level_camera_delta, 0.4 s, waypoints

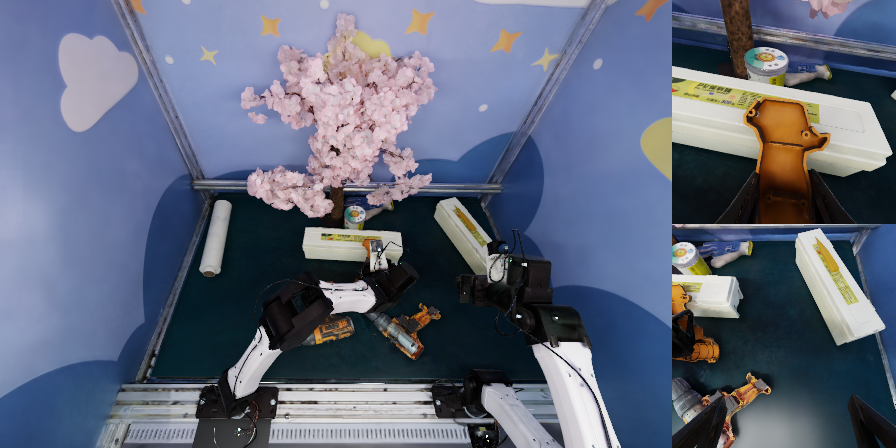R 371 654 355, 0 72 69, 100 1 0, 95. L 134 792 509, -6 39 92, 99 -10 11, 40. Camera 882, 1 77 64, 100 -1 0

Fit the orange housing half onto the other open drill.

R445484494520455508501 L497399453496531441489
